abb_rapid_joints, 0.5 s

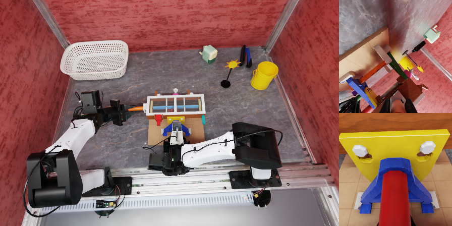R joints 83 108 62 -37 59 84, 184 9 68, 86 -5 -50, -6 -100 -1, 14. L joints 2 71 34 -11 50 -90, 292 185 126, 45 -75 -49, 75 2 66, 16. Camera -133 34 831, 49 0 -87, -5 -100 -2
T_ROB_R: MoveAbsJ [83.4,107.8,61.9,-37.2,59.1,84.1], vmax, fine, tool0;
T_ROB_R: g_MoveTo 14.3;
T_ROB_L: MoveAbsJ [2.4,71.3,34.4,-11.3,50.3,-89.8], vmax, fine, tool0;
T_ROB_L: g_MoveTo 16.0;

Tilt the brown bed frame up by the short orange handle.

T_ROB_R: MoveAbsJ [85.3,106.8,61.6,-39.7,57.9,85.9], vmax, fine, tool0;
T_ROB_R: g_MoveTo 0.0;
T_ROB_L: MoveAbsJ [2.4,71.1,35.1,-12.0,50.2,-89.0], vmax, fine, tool0;
T_ROB_L: g_MoveTo 0.0;
